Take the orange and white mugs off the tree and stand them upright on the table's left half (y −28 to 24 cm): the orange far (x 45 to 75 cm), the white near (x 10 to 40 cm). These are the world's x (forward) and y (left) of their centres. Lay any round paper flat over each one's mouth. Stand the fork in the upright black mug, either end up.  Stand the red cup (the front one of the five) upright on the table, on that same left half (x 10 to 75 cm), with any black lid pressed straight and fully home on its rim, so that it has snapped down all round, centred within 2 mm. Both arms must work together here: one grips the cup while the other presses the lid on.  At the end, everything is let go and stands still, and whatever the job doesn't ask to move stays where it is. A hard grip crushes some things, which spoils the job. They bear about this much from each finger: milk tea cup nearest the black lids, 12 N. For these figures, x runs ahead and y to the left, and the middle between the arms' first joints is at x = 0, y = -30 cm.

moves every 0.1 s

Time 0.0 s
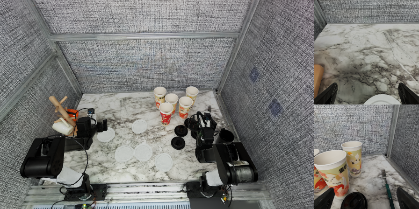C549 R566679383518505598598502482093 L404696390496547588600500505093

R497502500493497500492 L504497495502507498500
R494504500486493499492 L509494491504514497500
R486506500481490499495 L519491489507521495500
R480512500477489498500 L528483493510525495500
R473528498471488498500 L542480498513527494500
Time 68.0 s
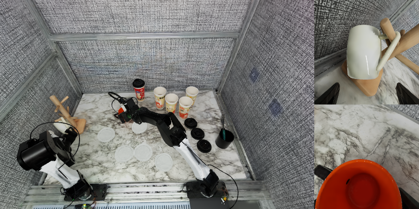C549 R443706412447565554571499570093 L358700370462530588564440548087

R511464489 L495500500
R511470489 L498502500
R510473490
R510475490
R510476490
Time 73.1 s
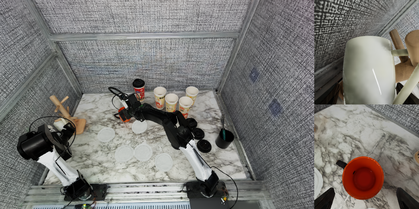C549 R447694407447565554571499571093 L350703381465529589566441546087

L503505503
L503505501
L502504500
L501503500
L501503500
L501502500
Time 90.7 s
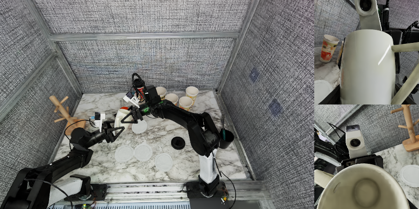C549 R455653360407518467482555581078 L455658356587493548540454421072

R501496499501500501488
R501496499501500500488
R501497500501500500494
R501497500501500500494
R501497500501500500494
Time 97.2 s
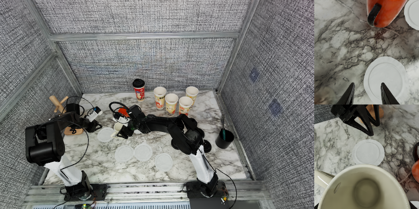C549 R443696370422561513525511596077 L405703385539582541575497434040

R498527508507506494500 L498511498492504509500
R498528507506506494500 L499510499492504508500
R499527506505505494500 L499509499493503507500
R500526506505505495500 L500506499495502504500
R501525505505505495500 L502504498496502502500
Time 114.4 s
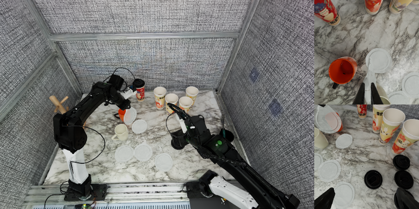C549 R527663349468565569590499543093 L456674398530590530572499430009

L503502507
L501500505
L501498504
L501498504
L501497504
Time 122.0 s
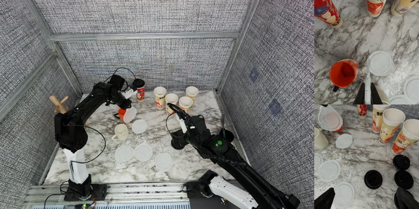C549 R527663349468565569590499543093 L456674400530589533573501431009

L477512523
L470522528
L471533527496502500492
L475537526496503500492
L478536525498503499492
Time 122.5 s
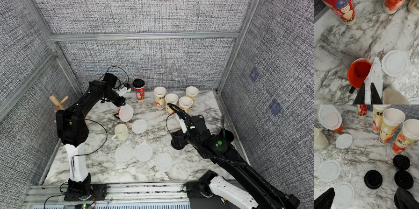C549 R527663349468565569590499543093 L444680410529590532574500433009

L481532523499503499492
L487524519500503498492
L489522518501503498492
L491520516501503498492
L491519515
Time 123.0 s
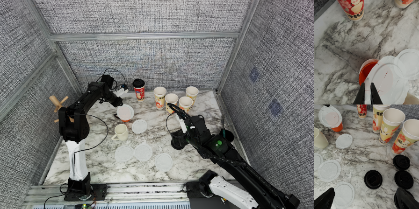C549 R527663349468565569590499543093 L438686416530590532573500432009

L491519514
L493518511
L495516509
L495516509
L495516509
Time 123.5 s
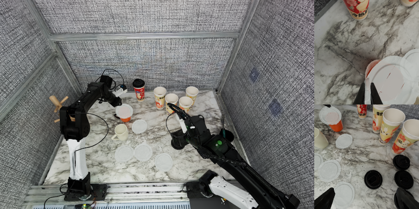C549 R527663349468565569590499543093 L436689419530590533573501431009

L494516510
L494516508
L496515506
L497514504
L498513504
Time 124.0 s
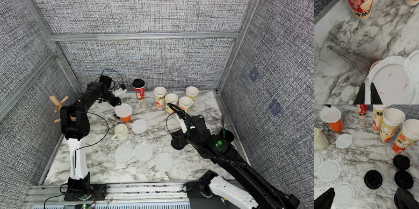C549 R527663349468565569590499543093 L434690420530590533573501431008

L499513503
L498513503
L498512503
L498511502
L499507501
L501502501
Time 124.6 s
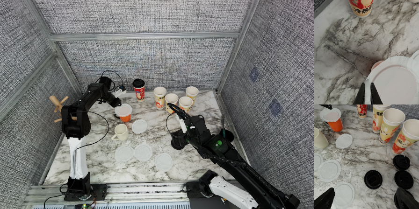C549 R527663349468565569590499543093 L434693421531590531572499431008

hold
hold
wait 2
L500500499500500500518
L500500499500500500518
L501500499500500500514
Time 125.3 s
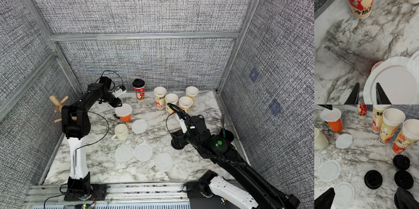C549 R527663349468565569590499543093 L434693421532589532572499431025

hold
hold
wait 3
L499494497
L497487496
L493466492
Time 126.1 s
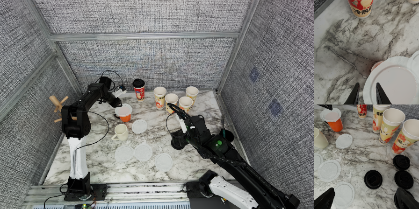C549 R527663349468565569590499543093 L434693421532590531572499431025

L489444488
L501447481499501502500
L514463470497502503500
L520482464494503504500
L525493462494503505500
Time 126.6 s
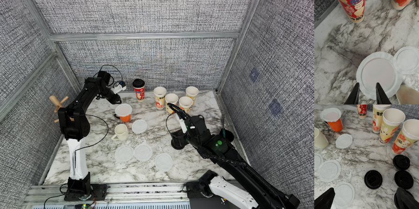C549 R527663349468565569590499543093 L437681415532590529570498428025

L527498463495501505500
L525499463496499506500
L517494475500498505500
L516492479502497504514
L517494477503497504514
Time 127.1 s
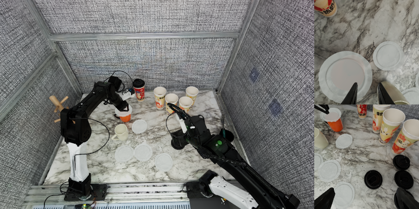C549 R527663349468565569590499543093 L449684402529594520566496425035

L520498472502497504508
L515495479502497503500
L517495479503497503500
L516497477503496503500
L517501471502496504500
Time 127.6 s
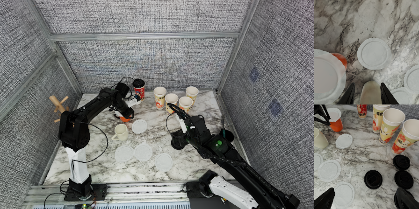C549 R527663349468565569590499543093 L458688391525595518566496425039

L513497479502496503500
L513498478503496503500
L511501475502496503500
L510504468501495504500
L508499477502496503500
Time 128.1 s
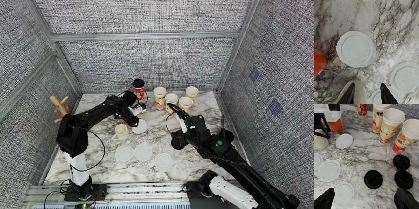C549 R527663349468565569590499543093 L465693378522597514566496425039

L507501476503496503500
L505504473503495503500
L503508467502495504500
L502503476502495503500
L500503479502495503500
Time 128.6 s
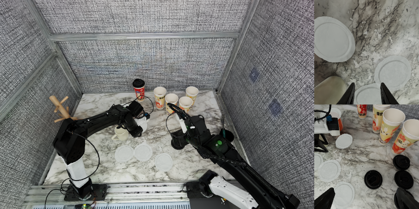C549 R527663349468565569590499543093 L470698365519598512566496425039

L497504481502494503500
L493506480502494504500
L493505482502495504500
L496501489503496502500
L494500494503495502500
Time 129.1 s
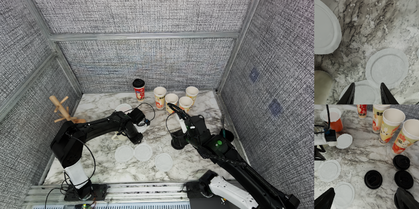C549 R527663349468565569590499543093 L469703357515598510568497427039

L494500496503495503500
L493501496502496503500
L493502496502496503500
L492502496501496503500
L493502496501497504500
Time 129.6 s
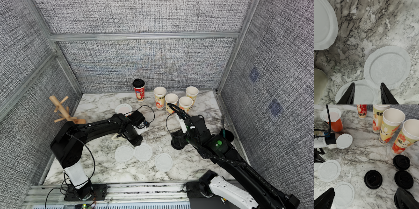C549 R527663349468565569590499543093 L468705355513599509570497429039

L493502496502497504500
L493502496502497504500
L493501497502497503500
L493498500502498503500
L494497501502498502500
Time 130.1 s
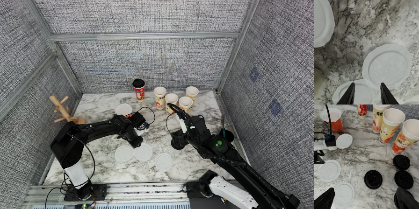C549 R527663349468565569590499543093 L468707354512599508571497430039

L494496501502498502500
L495496500502498502500
L495496500502499502500
L496497500
L497498499
L497500498
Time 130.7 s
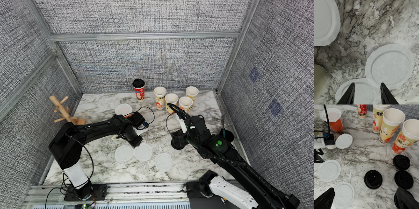C549 R527663349468565569590499543093 L467706354511599511572500431039

L498501498
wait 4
L501502500
L502505499
L503508499
L503510499
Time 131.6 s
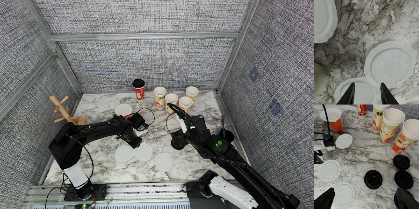C549 R527663349468565569590499543093 L466707353510599510572500430039

L504511501
L504511501
L504512502
L504514502
L503515502
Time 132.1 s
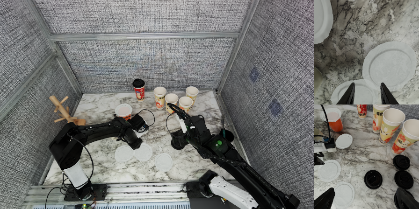C549 R527663349468565569590499543093 L467709353511599511572500430039

L503517502
L502518502
L502519502
L502516502
L502516502
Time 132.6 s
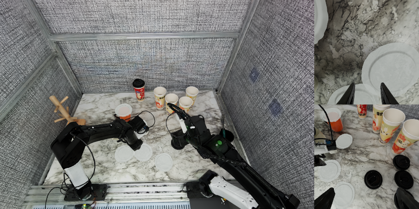C549 R527663349468565569590499543093 L467712353511599511572500430039

L502517502
L501517501
L501518501
L501517502
L500517500499499502500
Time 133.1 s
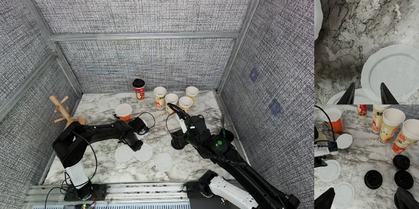C549 R527663349468565569590499543093 L467715353511599511572500430039

L498517499498499503500
L497516497497499503500
L496516497497500503500
L496516497497500503461
L497515498498500502461
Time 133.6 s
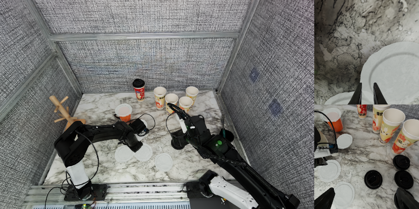C549 R527663349468565569590499543093 L466717352509599509572500431013

L499513500498500502483
L499512500499500502492
L500511501499500501492
L500510501499500501492
L500510501
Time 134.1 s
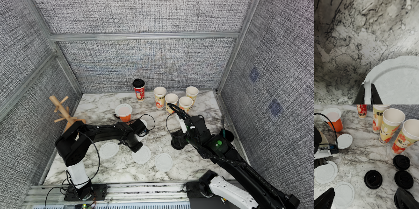C549 R527663349468565569590499543093 L466718351509599509572500431009

L499508500
L499507500
L500500500500500500492
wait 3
L500484501
L499467501500500501492
L499445502
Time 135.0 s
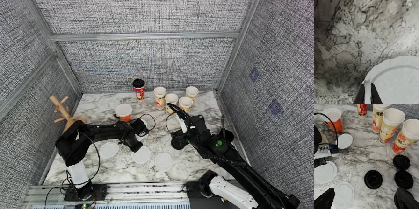C549 R527663349468565569590499543093 L466716351507599507572500431009

L499426504501500501492
L495416508502500502492
L489416507501500504492
L480426506499500505492
L473433507497500506492
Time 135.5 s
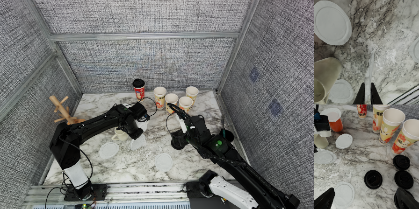C549 R527663349468565569590499543093 L468687358508599512573503431009

L471443505497501505492
L474450504498501503492
L478471499497502501492
L481485498497502500492
L485493499498502497492
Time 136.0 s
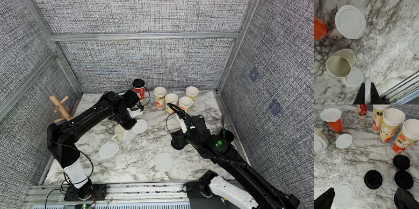C549 R527663349468565569590499543093 L460674361505599511573504432009

L489492500499502495492
L493492499500502495492
L498489498501502495492
L500488497502502495492
L500488497502502495492
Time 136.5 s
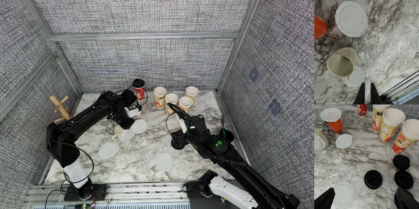C549 R527663349468565569590499543093 L458675362506599509573502431009

L500488497502501495492
L500488497502501496492
L500489498502501496492
L500494499
hold
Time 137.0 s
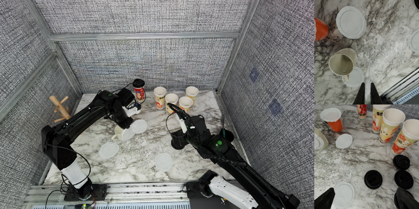C549 R527663349468565569590499543093 L458672361510599512572501431009

hold
hold
hold
L491504509
L483507517
L475513525
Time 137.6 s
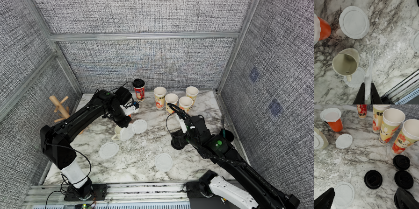C549 R527663349468565569590499543093 L455672364511599512573500432009

L474519528
L476526528
L479531528498503501492
L481533527498503501492
L483531525499503501492
